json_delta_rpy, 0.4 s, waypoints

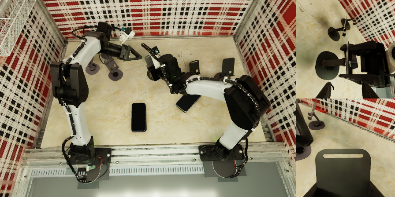R 405 -5 161, 80 41 -43, 49 -86 10, 58. L 418 70 203, -4 -92 -40, -63 -29 72, 42. Camera -143 24 829, 47 0 -88, -2 -100 -2

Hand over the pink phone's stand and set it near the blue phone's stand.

{"right": {"position": {"x": 0.3, "y": 0.0, "z": -2.5}, "rotation": {"roll": -0.2, "pitch": 0.2, "yaw": -0.1}, "grip": 0.19}, "left": {"position": {"x": -0.2, "y": -32.5, "z": -6.8}, "rotation": {"roll": 0.7, "pitch": -2.5, "yaw": 0.1}}}
